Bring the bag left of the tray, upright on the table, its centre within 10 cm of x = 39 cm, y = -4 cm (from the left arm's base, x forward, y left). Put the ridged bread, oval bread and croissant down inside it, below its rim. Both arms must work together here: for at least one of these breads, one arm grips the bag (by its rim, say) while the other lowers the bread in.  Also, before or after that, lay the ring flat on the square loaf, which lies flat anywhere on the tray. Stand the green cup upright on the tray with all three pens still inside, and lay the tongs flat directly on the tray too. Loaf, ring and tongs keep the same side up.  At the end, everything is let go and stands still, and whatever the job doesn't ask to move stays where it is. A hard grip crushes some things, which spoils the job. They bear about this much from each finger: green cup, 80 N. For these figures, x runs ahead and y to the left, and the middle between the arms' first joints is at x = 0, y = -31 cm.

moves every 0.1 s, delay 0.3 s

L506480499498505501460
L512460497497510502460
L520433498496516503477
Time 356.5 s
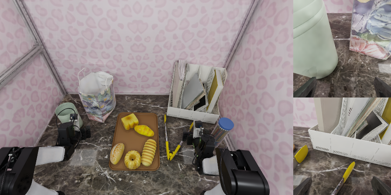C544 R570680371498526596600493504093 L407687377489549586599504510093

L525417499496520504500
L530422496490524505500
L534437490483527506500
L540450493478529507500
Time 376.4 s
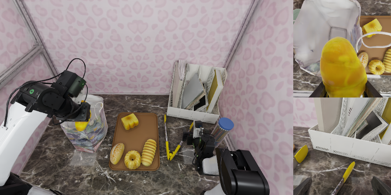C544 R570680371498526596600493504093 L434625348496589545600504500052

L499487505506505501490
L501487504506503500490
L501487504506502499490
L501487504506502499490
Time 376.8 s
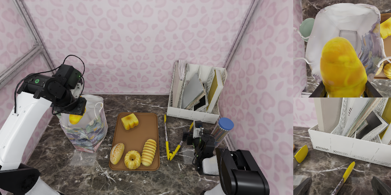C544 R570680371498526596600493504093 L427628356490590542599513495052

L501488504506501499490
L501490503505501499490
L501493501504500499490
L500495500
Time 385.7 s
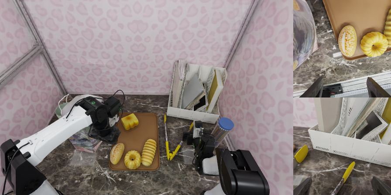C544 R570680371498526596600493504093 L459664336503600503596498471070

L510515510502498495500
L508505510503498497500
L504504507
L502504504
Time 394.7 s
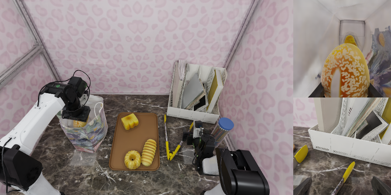C544 R570680371498526596600493504093 L422651361487596526598516490053

L525562504498505482490
L526559504499505481490
L523547505499504484490
L520538506499503487490
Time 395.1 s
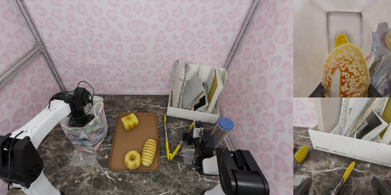C544 R570680371498526596600493504093 L425672361498598518599504487053

L516530505498503490490
L512528501496502492490
L508523497495502495490
L506519494495501496490
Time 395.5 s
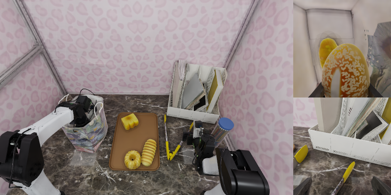C544 R570680371498526596600493504093 L430683362511598518598492484053

L505516491494501497490
L505515490494501497490
L504515490494501497490
L504515490494501498490
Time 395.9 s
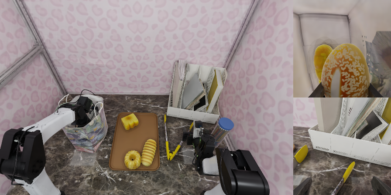C544 R570680371498526596600493504093 L431686364514597520598489483053

L503513491494501498490
L502509494496501499490
L502504496
L501502496
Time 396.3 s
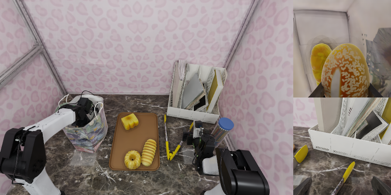C544 R570680371498526596600493504093 L432688363516597517598487483053

L500501497
L500501498
hold
hold
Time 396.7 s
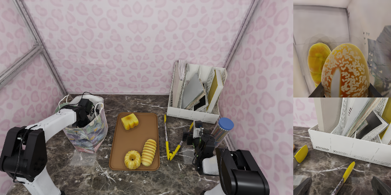C544 R570680371498526596600493504093 L432689362517597515598486483053

L500500499499500500522
L500500499499500500522
L500500499499500500519
hold
hold
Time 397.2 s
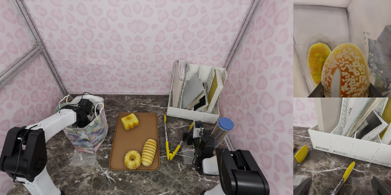C544 R570680371498526596600493504093 L432690362517597515598486483064

hold
L496484501502499503500
L492470500503498506500
L484448501504497513500
L477430503504496518500
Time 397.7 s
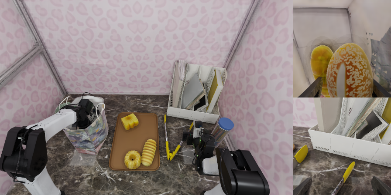C544 R570680371498526596600493504093 L432690362517598514598486483073

L475418500506496520500
L476416493505495520500
L482420481507495516500
L488422476509495513500
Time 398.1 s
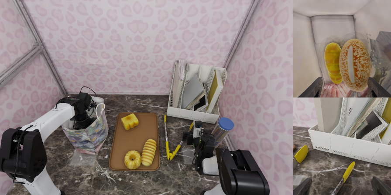C544 R570680371498526596600493504093 L428677364507598516599496484073

L496422472513495508500
L503420473517496505500
L517427470517499500500
L530435466515502497500
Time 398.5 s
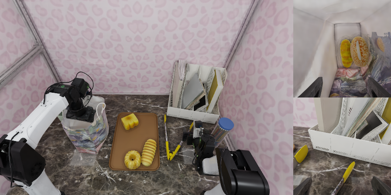C544 R570680371498526596600493504093 L425657364494597523599509486073

L548456465509504494500
L560474467505505493500
L566495472500504493500
L568506478497502494500
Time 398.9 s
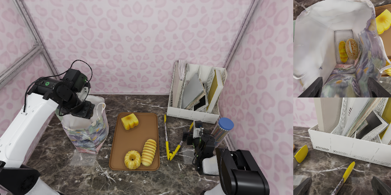C544 R570680371498526596600493504093 L434632355497592540598511483073

L568517486495500494500
L570524491493499495500
L569529493493498495500
L571530496493498493500
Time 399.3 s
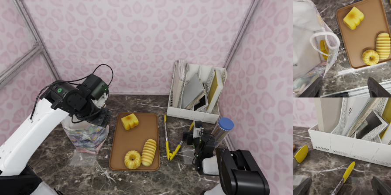C544 R570680371498526596600493504093 L454630345506592538596506471073

L569534497493497493500
L569537499492497493500
L566543499491496495500
L564548499490496497500
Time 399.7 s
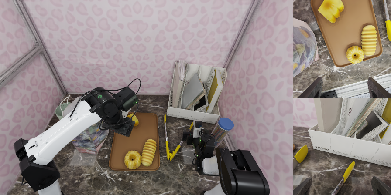C544 R570680371498526596600493504093 L476642340507596526594503466073

L553555499490496501500
L544560499489496503500
L528555499490496506500
L516547500492496507500
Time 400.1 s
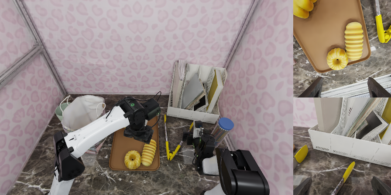C544 R570680371498526596600493504093 L498661337505599512594499466073

L508525499496497504500
L502507497499498502500
L501495497
L501493498
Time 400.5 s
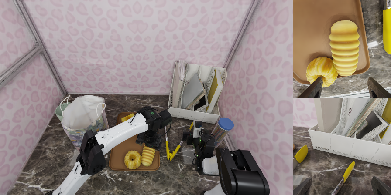C544 R570680371498526596600493504093 L506681337497600500595502467073

L501493498
L501493498
L501494498
L500495499
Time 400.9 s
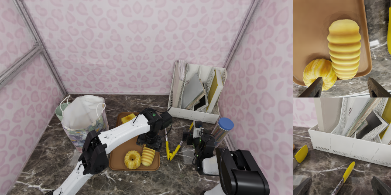C544 R570680371498526596600493504093 L506683337496600499595503468073

L500495500
L499495501
L499495502
L499497501
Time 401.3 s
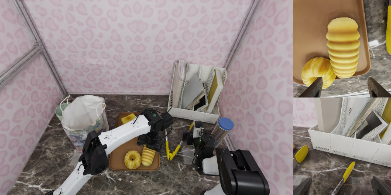C544 R570680371498526596600493504093 L507683336496600499595503469073

L499497501
L500497501
L500497501
L500497500
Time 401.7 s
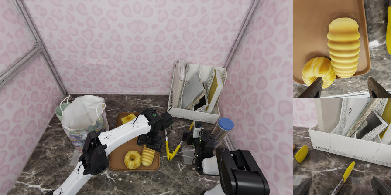C544 R570680371498526596600493504093 L507682336496600499595504469073

L500497500
hold
hold
hold
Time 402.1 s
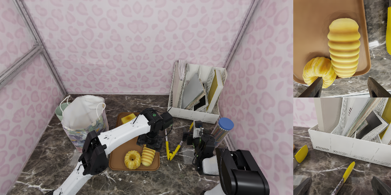C544 R570680371498526596600493504093 L507682336496600500595504469073

L500502500
L500502500
L500502500
L500502500
L500502500
L502509506500502500512
L504517512501505500512
L503527511500505501506
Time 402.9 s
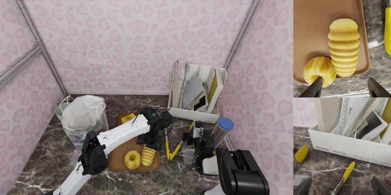C544 R570680371498526596600493504093 L507681337497600500595503469073

L503538509499504502500
L501547506498502503500
L500550506499501503500
L501545507
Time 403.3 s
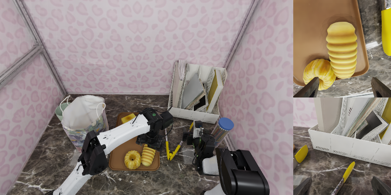C544 R570680371498526596600493504093 L508682337498600501594502466085

L502539508
L504528508
L502522507
L501518506
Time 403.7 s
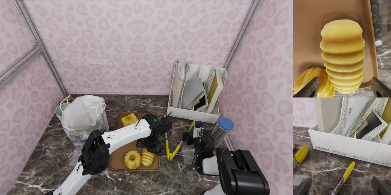C544 R570680371498526596600493504093 L507692337495600500594505465085

L499518504
L497517503
L497517503498500502500
L496516502498500502500
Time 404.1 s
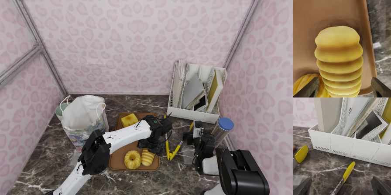C544 R570680371498526596600493504093 L508694338497600502594503465085

L497513502
L498507501
hold
L501498500
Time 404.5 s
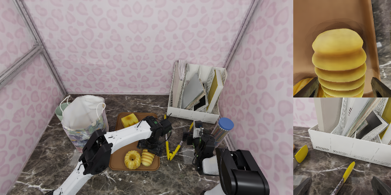C544 R570680371498526596600493504093 L508698339496600501594504465085

L501498499
L501498499
L501498499
L501498499
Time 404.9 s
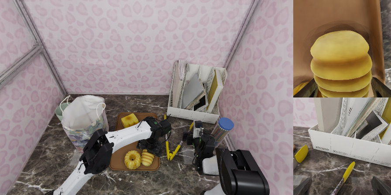C544 R570680371498526596600493504093 L507699339495600500594504465085

L501498499
L501498499
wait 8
R500500500500500500460 L500498500500500500460
R500500500500500500460 L500499500500500500460
R500500500500500500461 L500499500500500500460
R500500500500500500481 L500499500500500500460
R500500500500500500490 L500499500500500500460
L500499500500500500460
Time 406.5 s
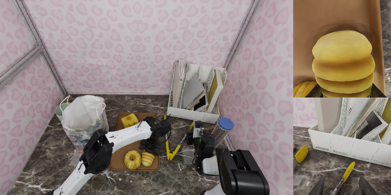C544 R570680371498526596600493504049 L507699339495600500594504465059

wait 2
L500483500501500499490
L501466500502500498490
R486486494501494503500 L498446499504500496490
R471471488501487505500 L492433497505500495490
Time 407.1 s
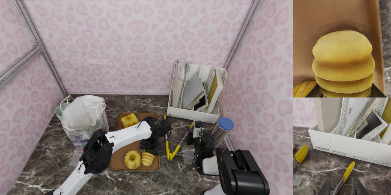C544 R570680371498526596600493504035 L507699339495600500594504465059

R454455481502480508500 L480423492508499494490
R442451476500475510500 L473415490511499493490
R436460474496472511500 L463415488514498493490
R435466474492471510500 L456422487515498494490
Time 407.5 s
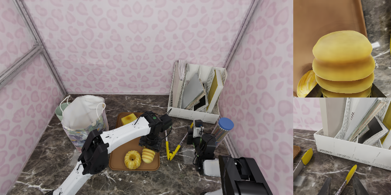C544 R568676370495525597600494507035 L508689339498600502594502465059

R433471474490471510500 L450433487515497495490
R432471473490471509500 L448439490515496496490
R430471473491471509500 L445443493516495496490
R430469474492471508500 L442444496517494497490
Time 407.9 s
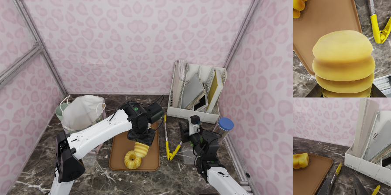C544 R549654364468514594594500533035 L500661336509599513594497465059

R428469476493472508500 L437448501517492498490
R427468478494473508500 L434450504516491499490
R425473482494474508500 L430458511515490501490
R425474485495475507500 L427463516514489503490
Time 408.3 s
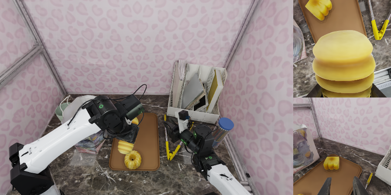C544 R525643357439513578579509560035 L484641331515595527594495468059

R424475491497478507500 L427473528511488506490
R423472495499481508500 L429480536509489508490
R423474502501485508500 L435492546506490511490
R424476508501488507500 L441501550503492513490
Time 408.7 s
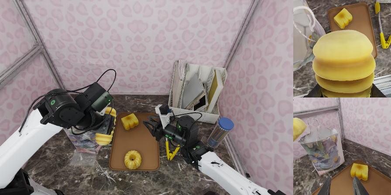C544 R500635352418512556558518580035 L463626334514590542597495478059

R436481513502494506500 L454507548500495513490
R448485516502497505500 L463509545498497513490
R471487512502501504500 L479505529500500509490
R487488508502502503500 L489500516502501506490
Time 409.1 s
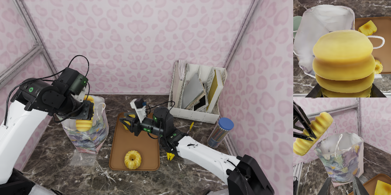C544 R473631352408510538540522589035 L439621347500588547600502495059

R496488503502502503500 L496497506503502504490
R497488502502501503500 L497496505503501503490
R497488501502501503500 L497496506503501502490
R497489501502501503500 L497495506504500502490
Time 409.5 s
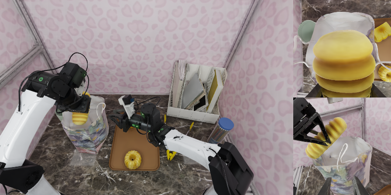C544 R460631356407509535536523590035 L431625357491590543599511498059

R497491500 L498496506504500501490
R499495500 L499496506503500500490
L500497505
L500498503
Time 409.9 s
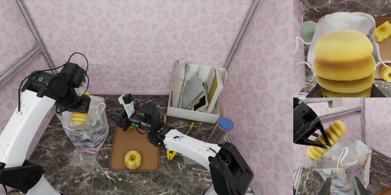C544 R460629356407507536537522590035 L431625357490589543599513497059

L500498502
hold
hold
hold
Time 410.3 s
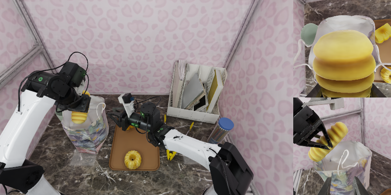C544 R460628356407505537537522590035 L430624358489588545599514497059

hold
R491502505499494499500
R482502511499488499500
R476505512499487499500
R476511509498489498500
R481512503498492497500
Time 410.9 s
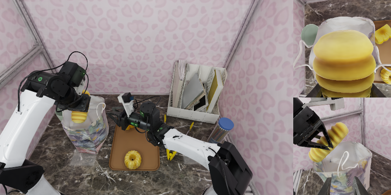C544 R458626357406504535535522591035 L430624358489588546599514497059

R484508501498495498500
R491506499499497498500
R495507497498497498500
R497508496498498498500
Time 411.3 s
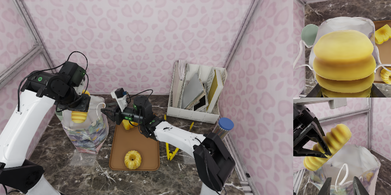C544 R450627362404504528528522594035 L430624358489588546599514497059

R498508497498498498500
R498508497498498497500
R498508497498498497500
R498508497498498498500
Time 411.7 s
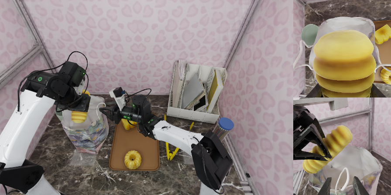C544 R449627362404503527527522594035 L430624358489588546599514497059

R498506498
R499504499
R500502499
hold
hold
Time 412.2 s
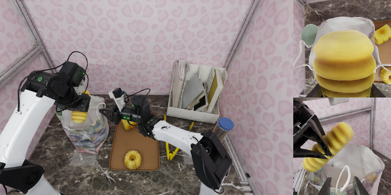C544 R448628361403505525526523594035 L430624358490588546599513497059

hold
R501499500501500500465
R501499500501500500465
R500499500501500500487
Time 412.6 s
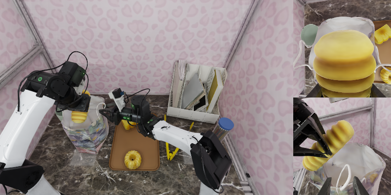C544 R448629361403506525526523594035 L430624358490588546599513497059

R502502503502502499495
R502502505502503499495
R502502505502503499495
R502502505502502499495 L498515502497500500490
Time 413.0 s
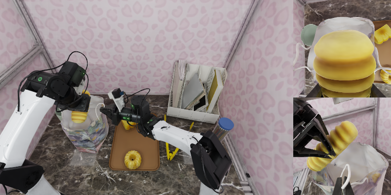C544 R447628360403505522523525594005 L430624358490588546599513497059

R502502504502502499495 L495530504493500500490
R502503504501502499495 L493547507489500500490
R501503503 L494554511488501500490
R501503503 L495556513488502499490
R501503502 L496557514488503498490
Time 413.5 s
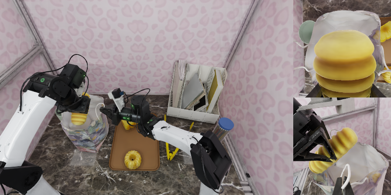C544 R447628360403505522523524594005 L429630358489591541599514498059

R501503501 L496560513488503498490
R500503501 L496565512488503499490
R500503501 L496567509490503501490
R501503501 L496567506492502503490
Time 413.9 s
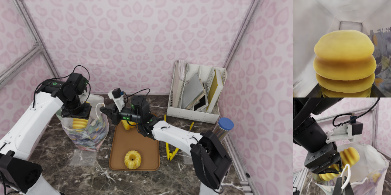C544 R448628360403505523523523594005 L426643359488595530599513497059

R501503501 L497566503494502504490
R500503501 L496566501495501505490
R500503501 L496556502497501505490
R500503501 L496545502498500505490
